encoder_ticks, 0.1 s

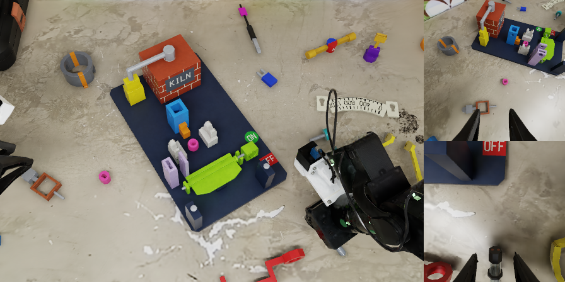R joints 27 71 35 -33 -1 -4, 220 -182 42, 29 18 -94, 53 -85 0, 43. L joints 14 59 50 -48 37 43, 262 267 185, 55 -48 -68, -65 -76 1, 33. Camera 11 17 709, 46 -3 -89, -3 -100 2
2352,2853,2447,1667,2035,1999,43,2211,2717,2617,1497,2473,2535,33

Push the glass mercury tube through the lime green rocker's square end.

2352,2872,2420,1712,2027,1996,42,2211,2717,2617,1497,2473,2535,34
